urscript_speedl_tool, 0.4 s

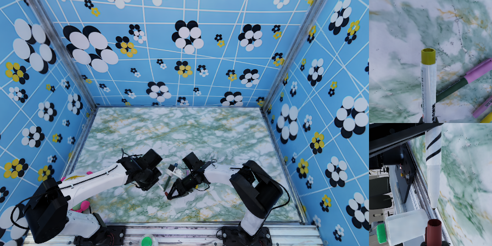R -59 823 241, -78 46 -43, 36 88 30, 12. L -134 820 313, 21 96 19, 72 -29 63, 9. Camera 895, 0 78 62, 100 0 0

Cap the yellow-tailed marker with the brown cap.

speedl(in_tool([0.006, -0.008, -0.001, 0.05, 0.02, 0.04]), a=5) # right
rq_move(255) # right
speedl(in_tool([-0.014, 0.002, 0.000, 0.00, -0.06, 0.02]), a=5) # left
rq_move(255) # left
